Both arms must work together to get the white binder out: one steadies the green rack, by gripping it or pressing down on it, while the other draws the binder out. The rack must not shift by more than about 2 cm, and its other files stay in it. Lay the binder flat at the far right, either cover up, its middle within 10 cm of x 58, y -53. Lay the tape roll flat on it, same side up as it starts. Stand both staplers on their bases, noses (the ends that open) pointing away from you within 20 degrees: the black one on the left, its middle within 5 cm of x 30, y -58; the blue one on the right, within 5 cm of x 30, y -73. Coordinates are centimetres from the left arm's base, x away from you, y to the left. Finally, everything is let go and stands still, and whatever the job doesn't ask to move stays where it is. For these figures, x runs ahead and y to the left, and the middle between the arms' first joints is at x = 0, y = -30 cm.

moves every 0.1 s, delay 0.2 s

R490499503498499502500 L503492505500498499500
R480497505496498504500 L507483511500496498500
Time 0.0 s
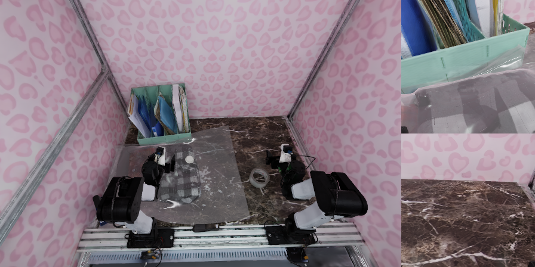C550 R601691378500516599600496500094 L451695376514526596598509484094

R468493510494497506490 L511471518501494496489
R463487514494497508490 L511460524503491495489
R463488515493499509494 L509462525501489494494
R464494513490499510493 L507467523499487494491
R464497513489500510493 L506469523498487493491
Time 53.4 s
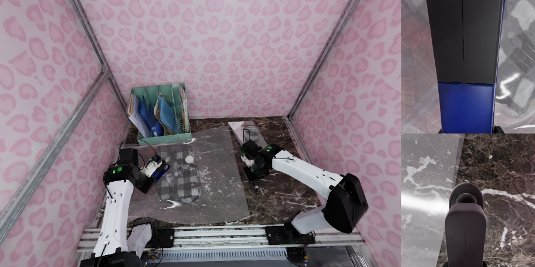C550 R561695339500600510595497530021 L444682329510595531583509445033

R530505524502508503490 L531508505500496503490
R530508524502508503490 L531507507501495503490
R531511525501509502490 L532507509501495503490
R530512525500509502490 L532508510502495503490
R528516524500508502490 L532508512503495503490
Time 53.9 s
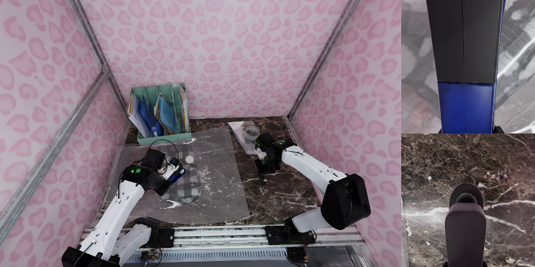C550 R576697349500599512599498514021 L461684327513596526577507436033

R525518524502507502490 L533506513504495502490
R515525520503504502490 L535506514505496502490
R507533514503501502490 L537504514505497502490
R501539508502499502490 L538501516506497501490
R499531506502499502490 L540500517507497500490
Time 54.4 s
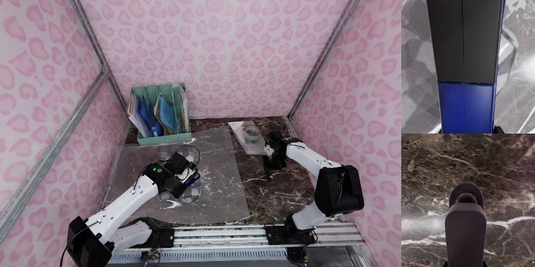C550 R588704356502599510600498501021 L477688325513597521572506431033

R499520508504499503490 L542500517508498500490
R498511508505499503490 L542501516508498500490
R498507506503499502519 L543501516507499500490
R498507502501499502520 L543501516507499499490
R498506502501499502517 L543501516507499499490
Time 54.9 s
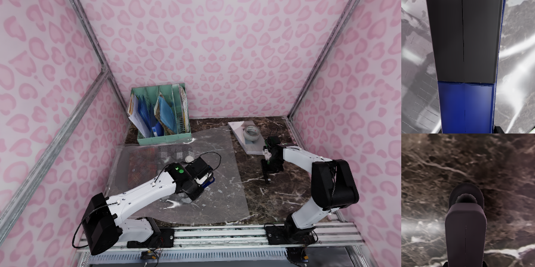C550 R589714357502599511600498501021 L494691323514597520567506426033

R498506499500499502521 L544502515507500499490
R499505497500499502520 L545503515507500500490
R499506496499499501511 L544503515507500500490
R499500497 L544503514507501500490
R499493500 L544503514507501499490
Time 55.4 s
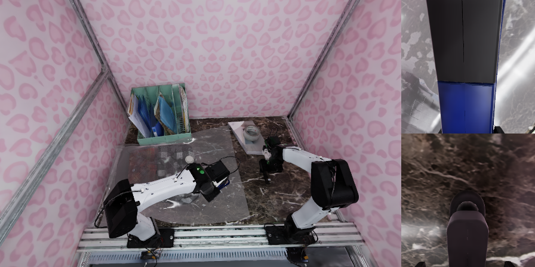C550 R588715358501599512600499501058 L511694323516597518561505421033

R499479500 L545504513507501499490
R500464501 L546505513507501499490
R500453503 L545506513507501500490
R506447502502504501500 L545506513507502500490
R514448498501509501500 L545506513507502500490
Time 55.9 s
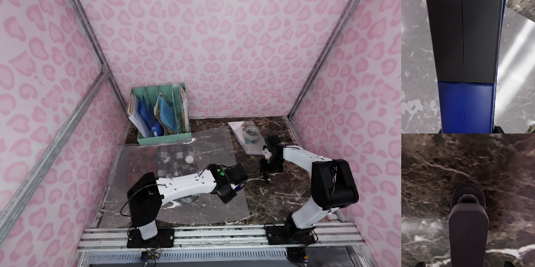C550 R588711358501599511600499502058 L529696321519597517554504416033

R519452494499511500500 L544506512506502500490
R524457492499517500500 L543507511506502500490
R528462492499521500500 L542508510506503501490
R528470489499525500500 L541510509505503502490
R526475488500527500500 L541511509505504502490
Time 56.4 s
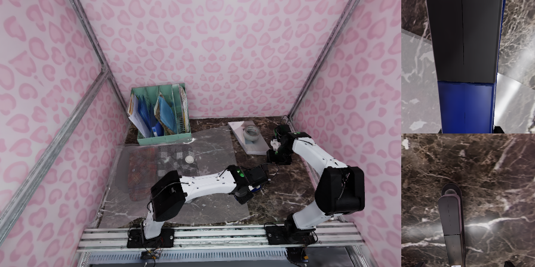C550 R594695360501599513600500490058 L548698321522596517549504413033

R521482486500528500500 L539514508505504503490
R519485486501529499500 L537516507504504503490
R515487489502525498500 L529528506504503503490
R513488491502521498500 L521539506504502503490
R511491491501517498500 L512543507504502503490
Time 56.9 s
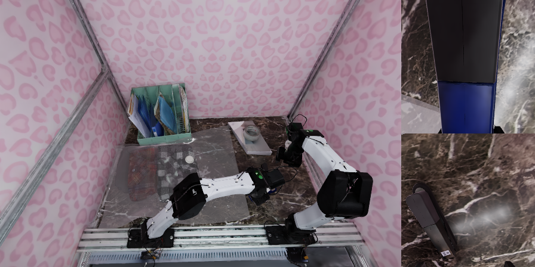C550 R602690356503599510592501460058 L566702321525596516543504410033

R509492492501512497500 L510539509504501502490
R506493494501508497500 L507534509504500500490
R505493495501505497500 L504527509504499500490
R504493495501503497500 L503523508504499500490
R504493495501502497500 L503517509505499500528
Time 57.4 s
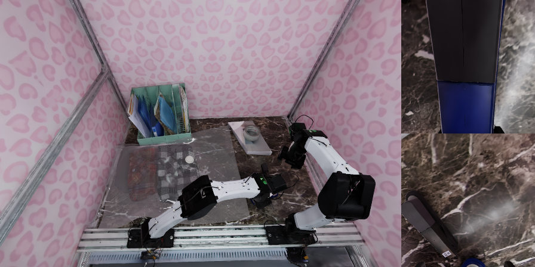C550 R604689355504599510584501446058 L569713320523596515539505408033

R504493495501502497500 L502514509505499501528
R503494496 L500513508504498502525
R502497497 L497514507504498503500
R501499498 L496515507503498504500
L496515507503498504500
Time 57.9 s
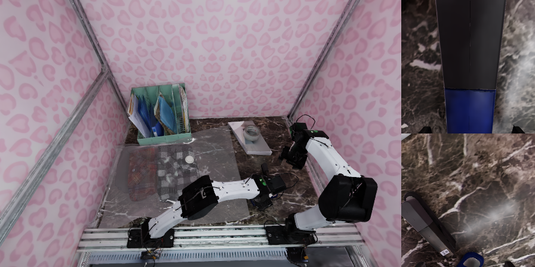C550 R605688354507599511583500445058 L571715320526595516539504408059

L491500504503498504500
L487483502503499503500
L487475500502499502500
R498501499500501501500 L484461498
R496501497 L483447497
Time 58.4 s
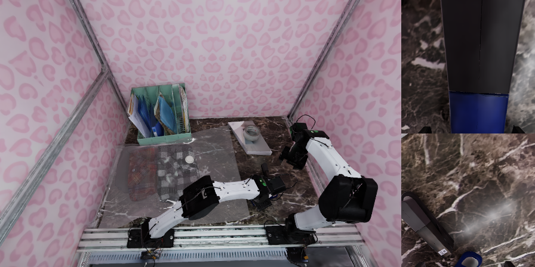C550 R606688354508599510583499444058 L570716321523596517540507409059

R495501496500502500500 L482439497
R486502487501507500500 L475439499501496498506
R477504478501511500500 L469443500501494498506
R473505473501515500500 L464450502500492499500
R472504473501518500500 L456462504499489499508
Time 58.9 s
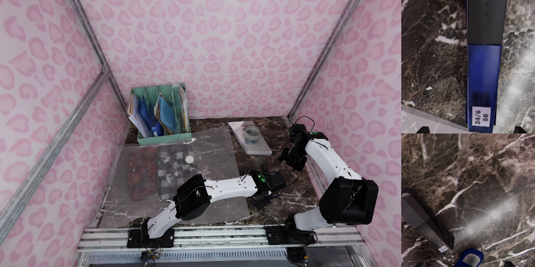C550 R603688351508599509581499441058 L565703320522596518540507409063

R473505472500521500500 L451472507499486499508
R474506471499521500500 L447479510498484500505
R474506469499522500500 L449478512499483498509
R474506469500523500500 L452477512499483497509
R475506469500523499500 L452478511499483497505
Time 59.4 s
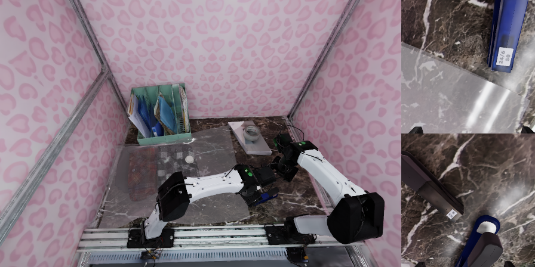C550 R590690340509599509570500429058 L550693321520596518550506414074

R476506469500524499500 L453479512500483496508
R479505472499523499500 L454481510500484497508
R483505475499521499500 L458484509499485497505
R488504480499518498500 L465485508500487497500
R494503486499514498500 L470488506499489498506
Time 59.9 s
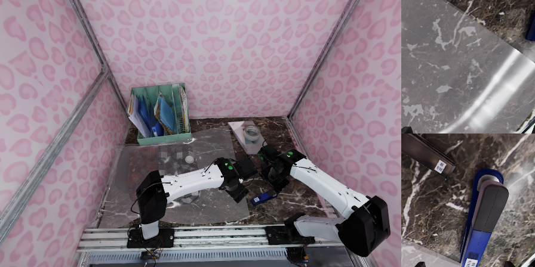C550 R578692329510599507554500416059 L533687325519596520565503424088

R498502491499510498500 L474490503499491499506
R501502494499507498500 L477491502499492499500
R502502495499504498500 L478492501499493499500
R502502495499502497500 L480492501499494499500
R502501496499501497500 L481491501499494499500
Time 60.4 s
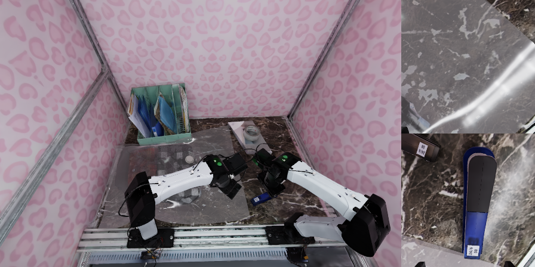C550 R575693325511599506542501409059 L525685328518596522572502431093

R502501496 L482491500499494499500
R502501496498501498500 L482492500499495499500
R503501496498500498500 L484493499499495499500
R502501497 L487494499499496499500
R502501498 L489494498499497499500
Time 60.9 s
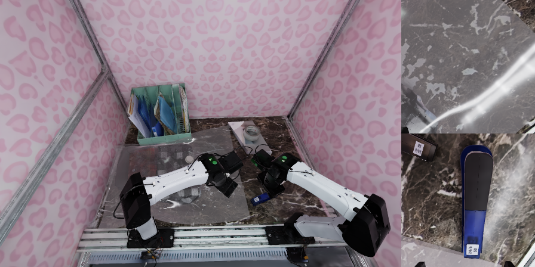C550 R574693324511599506540501408059 L522684329518596522575501434093

R501501498 L490495498
L491495498
L491494498
L493495498
L495497499
